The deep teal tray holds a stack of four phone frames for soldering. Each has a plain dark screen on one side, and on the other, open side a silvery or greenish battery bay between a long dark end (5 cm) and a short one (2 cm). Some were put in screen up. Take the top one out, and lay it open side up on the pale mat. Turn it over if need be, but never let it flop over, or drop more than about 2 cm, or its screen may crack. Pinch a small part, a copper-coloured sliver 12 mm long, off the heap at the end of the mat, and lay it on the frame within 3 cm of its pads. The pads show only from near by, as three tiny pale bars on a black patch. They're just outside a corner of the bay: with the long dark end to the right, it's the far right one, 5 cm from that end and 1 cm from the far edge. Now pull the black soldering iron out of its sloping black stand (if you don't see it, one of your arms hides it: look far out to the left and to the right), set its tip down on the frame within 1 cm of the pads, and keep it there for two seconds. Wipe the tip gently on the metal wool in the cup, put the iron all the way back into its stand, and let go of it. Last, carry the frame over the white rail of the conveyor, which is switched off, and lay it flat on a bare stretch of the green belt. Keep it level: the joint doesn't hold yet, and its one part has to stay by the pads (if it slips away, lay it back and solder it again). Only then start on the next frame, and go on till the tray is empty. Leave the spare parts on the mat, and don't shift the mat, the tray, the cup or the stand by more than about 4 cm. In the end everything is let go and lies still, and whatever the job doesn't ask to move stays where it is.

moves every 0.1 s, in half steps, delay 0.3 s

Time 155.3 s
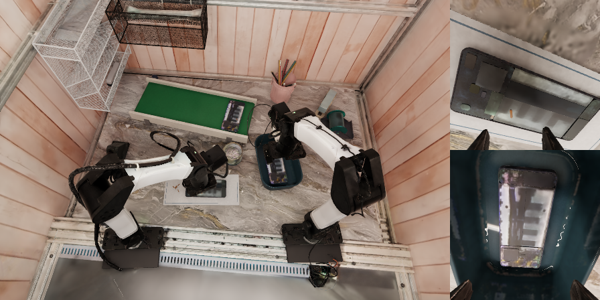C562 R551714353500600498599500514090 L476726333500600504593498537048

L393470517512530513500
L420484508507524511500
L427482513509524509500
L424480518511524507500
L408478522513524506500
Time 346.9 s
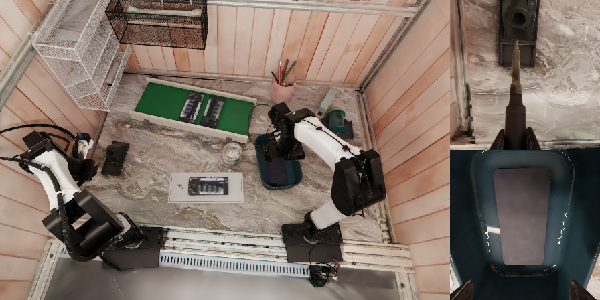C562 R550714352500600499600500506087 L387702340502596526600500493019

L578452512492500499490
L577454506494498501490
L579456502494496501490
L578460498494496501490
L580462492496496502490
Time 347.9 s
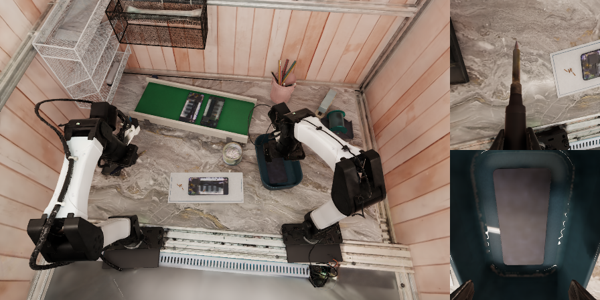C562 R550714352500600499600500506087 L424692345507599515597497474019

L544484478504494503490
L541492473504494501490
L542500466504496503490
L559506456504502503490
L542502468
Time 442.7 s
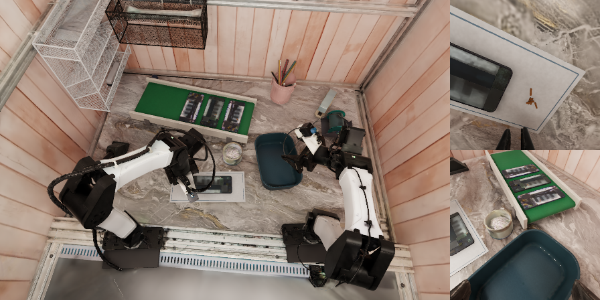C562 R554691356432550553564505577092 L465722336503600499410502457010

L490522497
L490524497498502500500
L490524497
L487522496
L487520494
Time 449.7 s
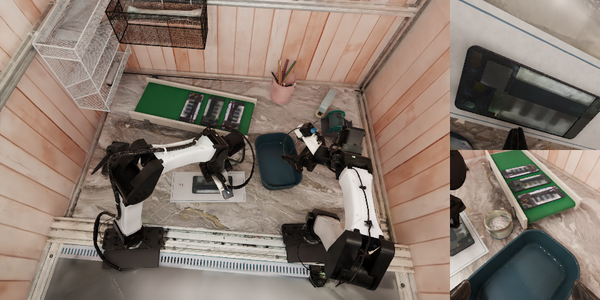C562 R554691356432550553564505577092 L493728340501600498409500458002

L505512505
L502514504500500500500
L502510504
L505504505
L505498505
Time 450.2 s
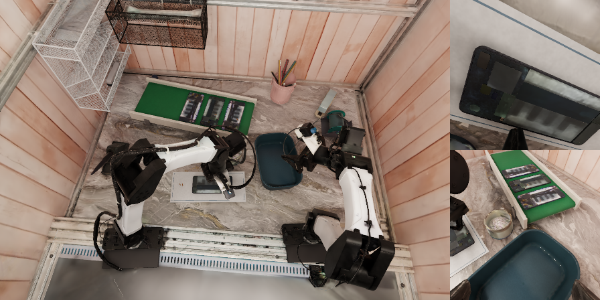C562 R554691356432550553564505577092 L494730341502600499409501458002

L504496503
L502496504
L502496504
L502496504
L502496504
L502496504
L502496504
L502494504
L502494504
L500496502
hold
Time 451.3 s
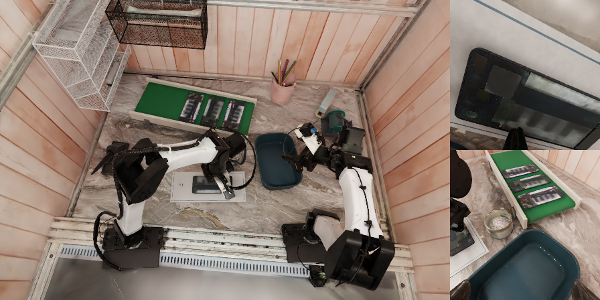C562 R554691356432550553564505577092 L495731341502600499409501458002

hold
hold
hold
hold
hold
L502506500500500500490
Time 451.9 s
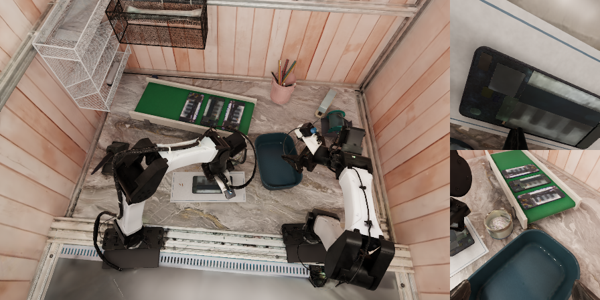C562 R554691356432550553564505577092 L495731341502600499409501458002

L504512501
L502518502
L500522502
L502518502
L500514500
L498512498500500500514
L498512498500500500510
L498512498500500500507
L498512498
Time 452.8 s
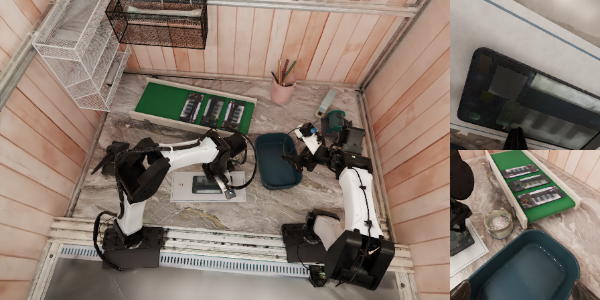C562 R554691356432550553564505577092 L495732341502600499409501458002

L498510498
L498506500
hold
L513474510505498493500
L529446519508498487500
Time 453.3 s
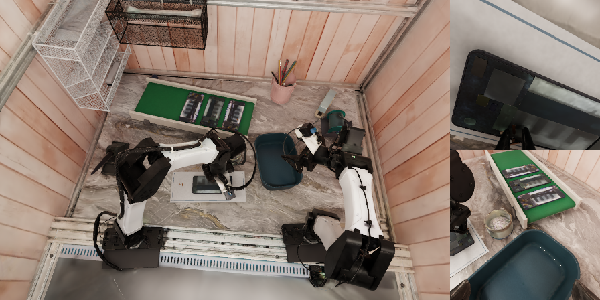C562 R554691356432550553564505577092 L495733341502600499409501458011

L517422520508490487537
L504402518508480485537
L471410510506466485520
L444426507504456487500
L426448507500448488500
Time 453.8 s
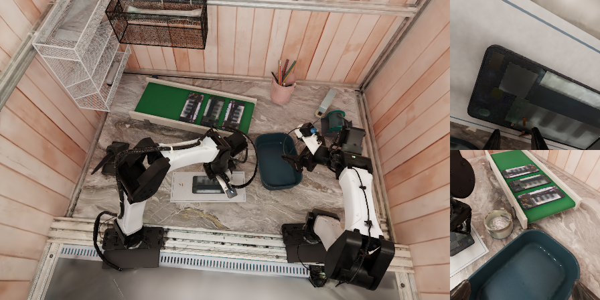C562 R554691356432550553564505577092 L497730343505600501410505457038

L422464504499444490500
L426468505499444488500
L432466507502444488500
L437464510504444485500
L439464510504444485500
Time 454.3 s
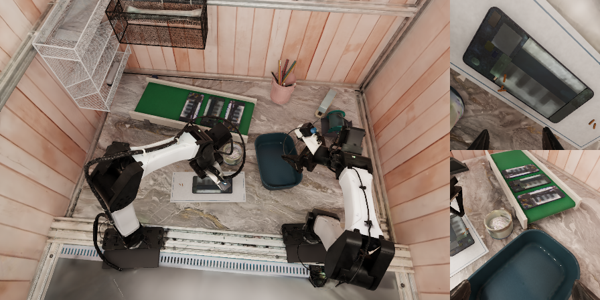C562 R554691356432550553564505577092 L486721344510599504425510435048

L437466512504444483500
L437468512504444483500
L437468512504446485500
L439468512506446485500
L437468510506446485500
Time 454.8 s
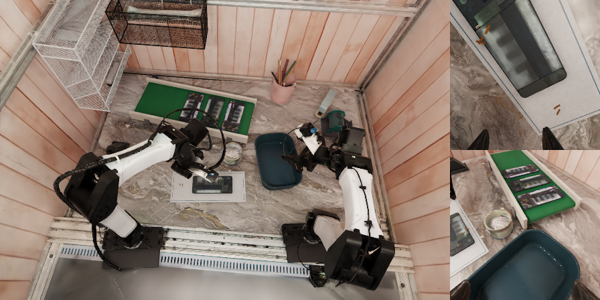C562 R554691356432550553564505577092 L472718346513599507451512414048

L435470508504446485500
L435470508504446485500
L434472506502446488500
L434474502502448488500
L434474502502448488500
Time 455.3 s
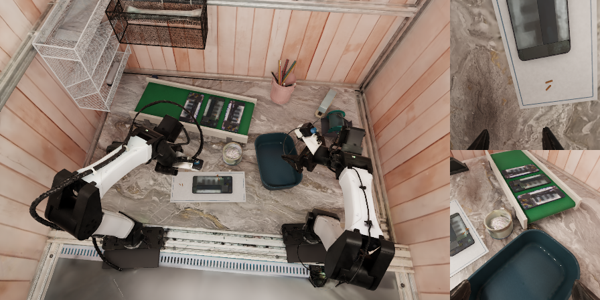C562 R554691356432550553564505577092 L458714349516598513484516403048

L434474502502448488500
L434474502502448488500
L434474502502448488500
L434474502502448488500
L434474502502448488500
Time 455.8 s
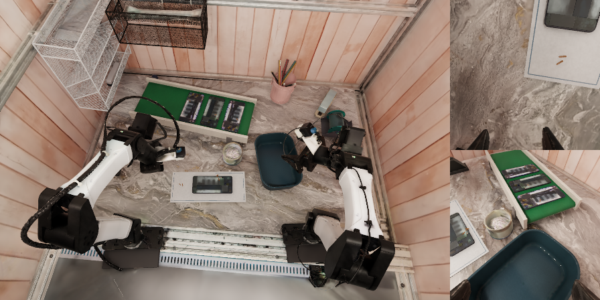C562 R554691356432550553564505577092 L443711351517597519518516403048

L436474502502448488500
L436474502502448488500
L436470506504448487500
L435468508507448489500
L435462512509448489500
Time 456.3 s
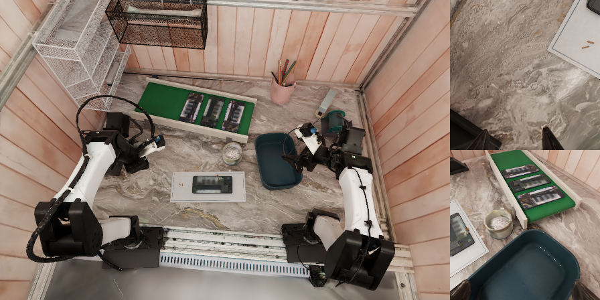C562 R554691356432550553564505577092 L428709353515596523551513415048

L434460516509448491500
L432458517509448491500
L432462517507448491500
L429466515505448491500
L429468515505448491500
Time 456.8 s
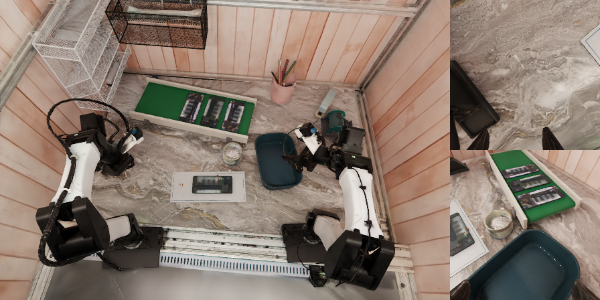C562 R554691356432550553564505577092 L413706353512595528577508437048

L429466515507448491500
L432468517507452493500
L440472518507458495500
L450476518508464497500
L464478517508474499500
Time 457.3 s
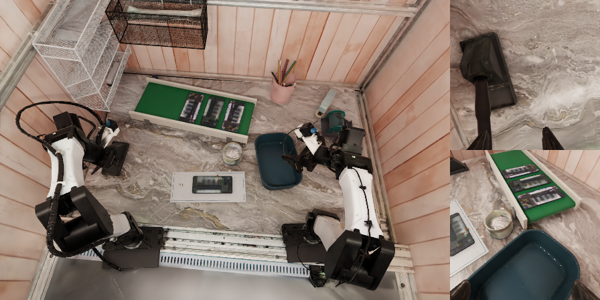C562 R554691356432550553564505577092 L398704355508595531594504466048

L474484517510482501500
L478490521510486501500
L482496520508490503500
L484502520508490503500
L484504518506492503500
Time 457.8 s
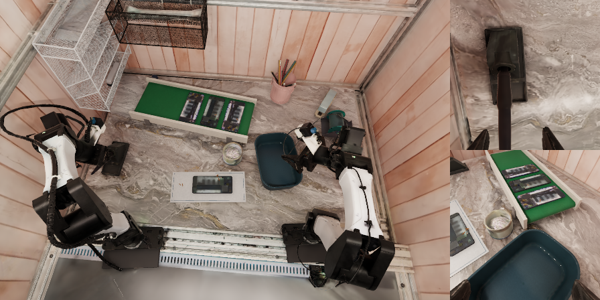C562 R554691356432550553564505577092 L391704355506595531598500482048

L486506516506492501500
L488508514504492501500
L489502511506494503500
L489496509506494503500
L489492509506496503500
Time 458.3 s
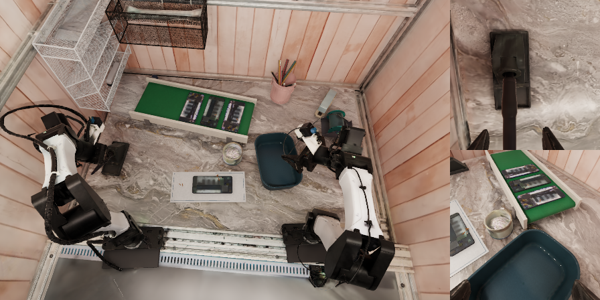C562 R554691356432550553564505577092 L389706357505595532599499486048

L491490509506496503500
L491490509506496503500
L491490509506496503500
L493490507504496503500
L495492505
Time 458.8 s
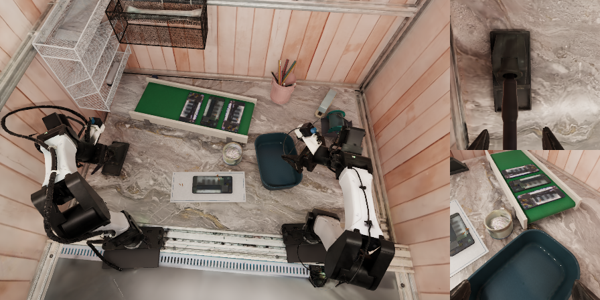C562 R554691356432550553564505577092 L389707358505595532599499487048

L494492503
L496492500
L496494500
L496494500
L498494500
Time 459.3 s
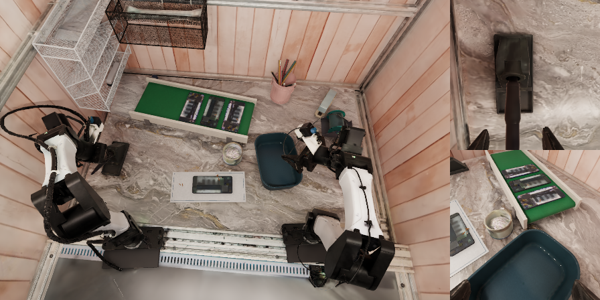C562 R554691356432550553564505577092 L388707359504594534599500488048

L498494500
L498496500
hold
hold
hold
L495520505502498502500
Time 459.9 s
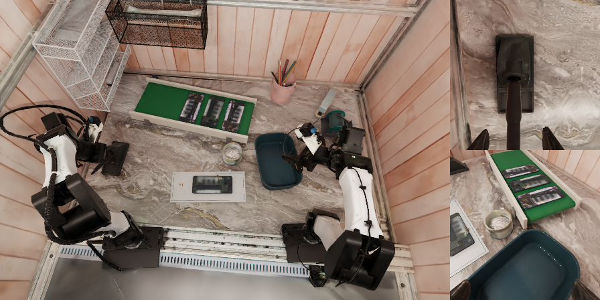C562 R554691356432550553564505577092 L388706359504594534599500489048

L491538507
L491542505
L497548504
L499548508
L501552506
L504542503
L504536503
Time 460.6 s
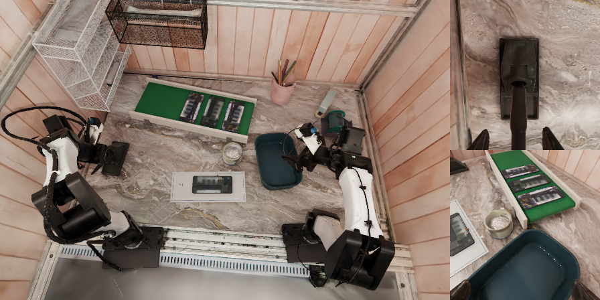C562 R554691356432550553564505577092 L387709360502593537599503489048

L506534503
L508540499494500497500
L510542497492500497500
L512542499492500497500
L512538499494500497500
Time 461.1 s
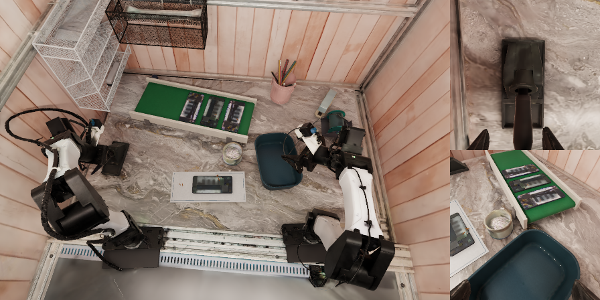C562 R554691356432550553564505577092 L386713361501592538600503491048

L512532497494502497500
L509526495494502497500
L509524495494502497500
L509524495494502497500
L511524495494502497500
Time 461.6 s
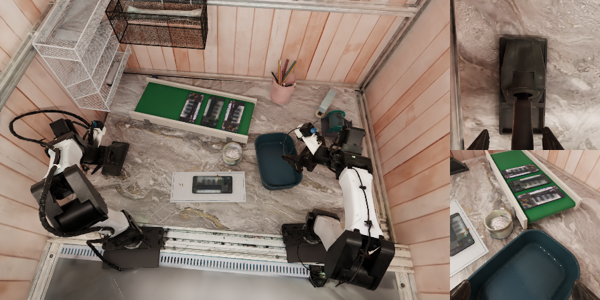C562 R554691356432550553564505577092 L386716362501593537600503491048

L509520493494502497500
L507512495
L502504498
hold
hold
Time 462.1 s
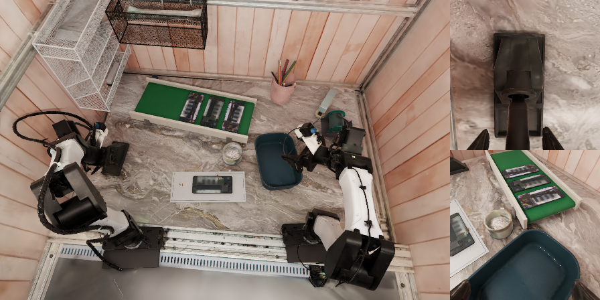C562 R554691356432550553564505577092 L387719361502594535600501491048

R476512499489510493460
R451524496476520489460
R433536496467530482460
R442540503461544481465
R454546516459556479475
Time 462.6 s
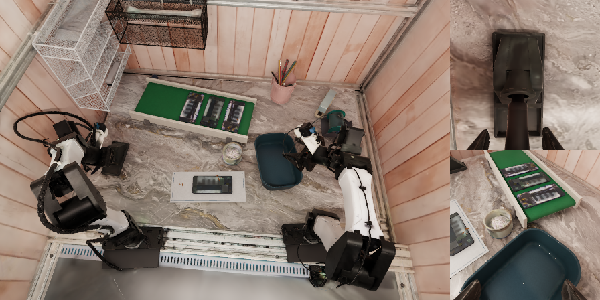C562 R552692355433553552564506577064 L387719361502594535600501490048

R460544521461562477492
R459534525467564476500
R457524528471564475500
R452522522471560477500
R449520514471556479500
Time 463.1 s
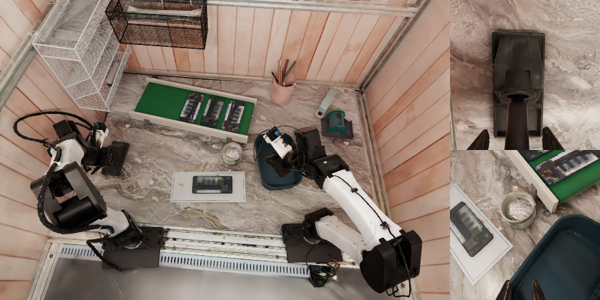C562 R534701349448574541573515566019 L387719361502594535600501490048

R445522509471550477500
R444526501469546478500
R441526497469544476500
R441526495469542476500
R439528494469540476500
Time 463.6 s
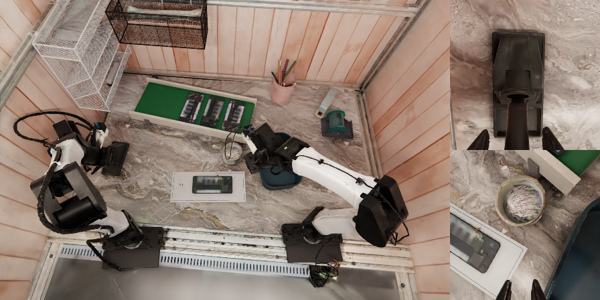C562 R520708349470590531589515543019 L387719361502594535600501490048

R438528492469538476500
R438530492469534476500
R440530491471532477500
R460524487477524481500
R476530485482520484500
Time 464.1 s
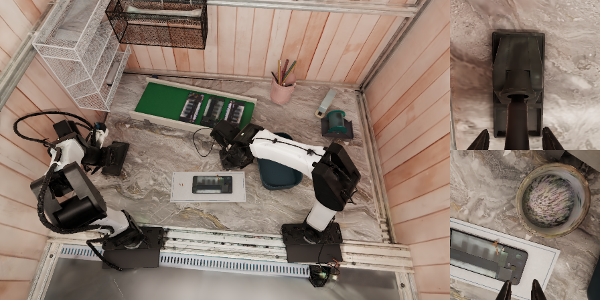C562 R504714349487598514597510521019 L387719361502594535600501490048

R486530484486514486500
R485534490488512487500
R483532492491508489500
R491528491493506491500
R499524492495502493500
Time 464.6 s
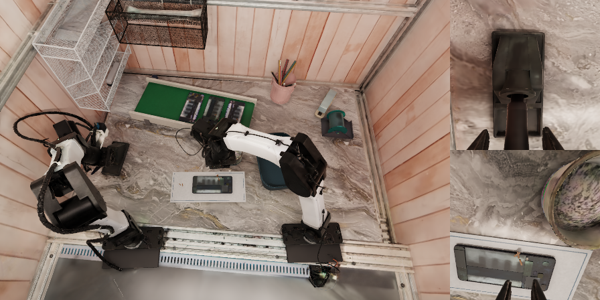C562 R494720349495600503600505507019 L387719361502594535600501490048

R503522492497502492500
R505524493499500492500
R505530493499500492500
R507534491499500490500
R509532491499500490500
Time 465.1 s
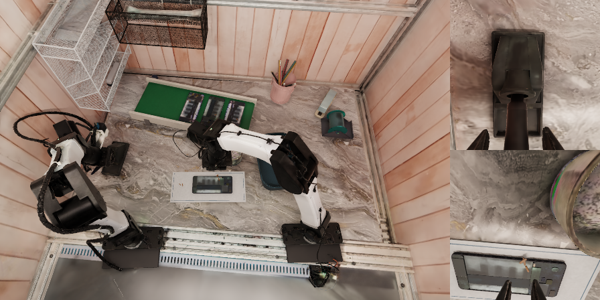C562 R493723348497600500600503504019 L387719361502594535600501490048

R509526491499500492500
R507520493499500492500
R507516493499498492500
R507516493501498492500
R505514493501498492500
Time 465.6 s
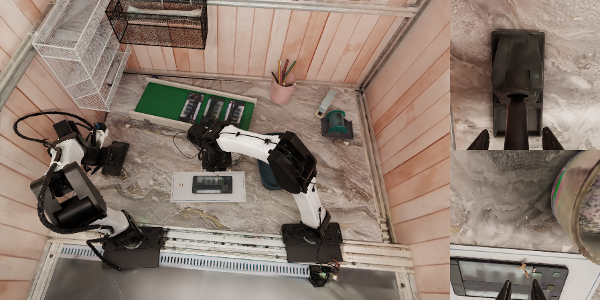C562 R493726348498600499600502503019 L387719361502594535600501490048

R507514495501498492500
R508510499501500494500
R508506501
R506502501
R504500501
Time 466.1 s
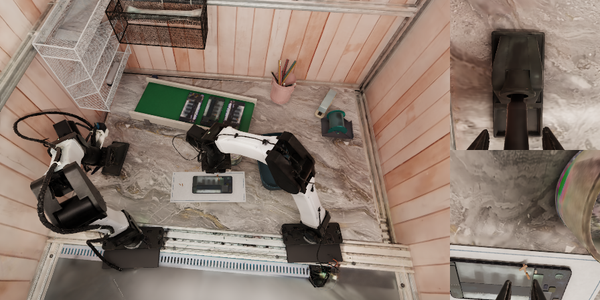C562 R492727347499600499600501504019 L387719361502594535600501490048

hold
hold
hold
R500506496
R495510495
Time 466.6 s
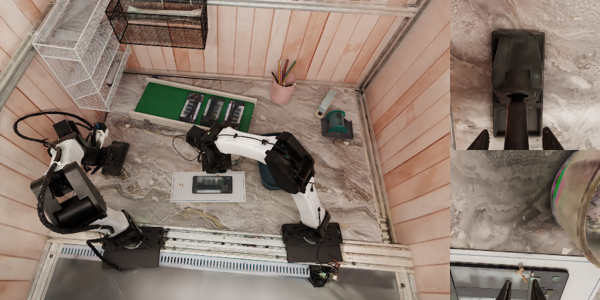C562 R493728347501600500600499504019 L387719361502594535600501490048

R495510495
R491514495
R491516495
R492514497
R492514499
R494512501
R494510501
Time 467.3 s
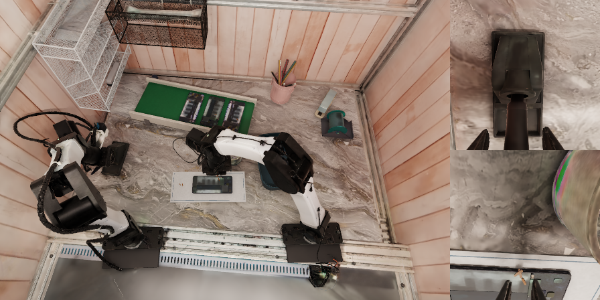C562 R493730346502600499600498504019 L387719361502594535600501490048

R492506501
R490502503
R490502503
R492502503
R492502503
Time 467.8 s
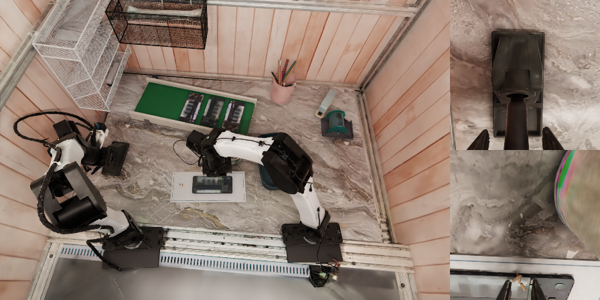C562 R494732346502600499600498504019 L387719361502594535600501490048

R494500501
R496500500
hold
hold
hold
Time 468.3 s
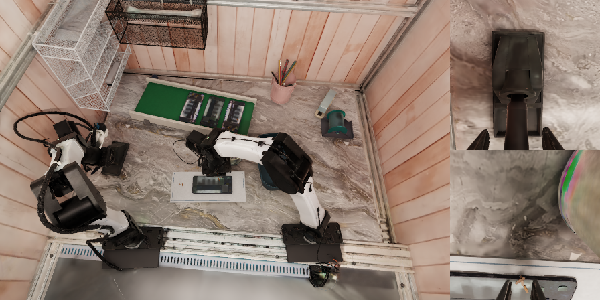C562 R493732346501600499600499504019 L387719361502594535600501490048

hold
R500504500
R498508500
R500512500
R502514498
R502510498
R500506500
hold
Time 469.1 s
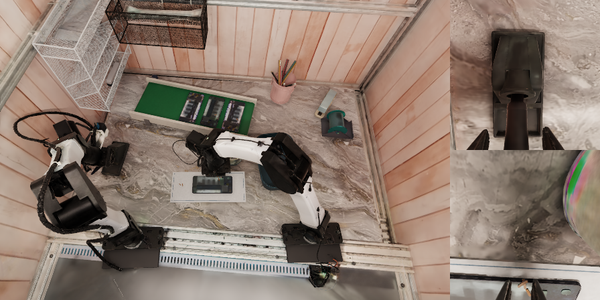C562 R492733346501600500600499504019 L387719361502594535600501490048

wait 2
R500506500
R500504500498500500495
R500504500498500500495
R502504500500500500495
R504504501500500498495
R504504500500500498495
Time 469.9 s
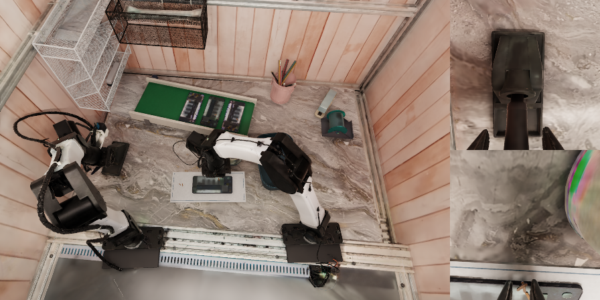C562 R492733346500600499600500504016 L387719361502594535600501490048

R506504499500500498495
R506504499500500498495
R506504499500500498495
R504504500500500498495
R504504500500500498495
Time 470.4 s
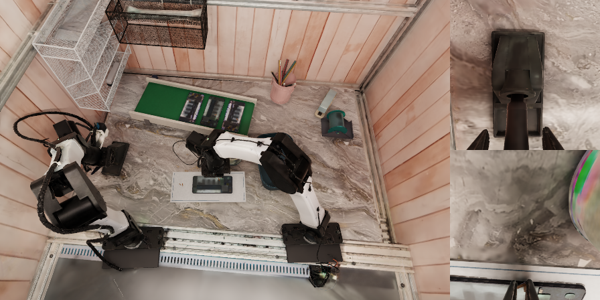C562 R492734346500600499600500504009 L387719361502594535600501490048

R504504500500500498508
R504504500
R504504500
R504504500
R504504500
R504504500
